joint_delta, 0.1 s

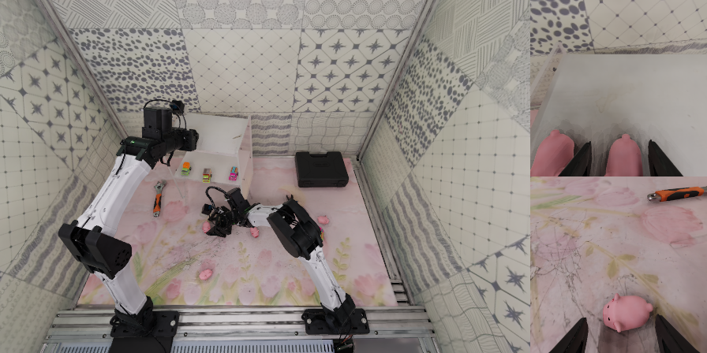R joints 42 133 84 3 -39 -31, 335 143 30, -2 83 -55, 100 0 -3, 62. L joints -16 105 117 -43 -4 -2, 507 182 363, 83 -17 -53, -19 -98 1, 52. Camera -119 -69 903, 63 -1 -77, -1 -100 1

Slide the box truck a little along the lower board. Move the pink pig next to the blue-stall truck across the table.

R513367431419552519501 L494468482466492499501
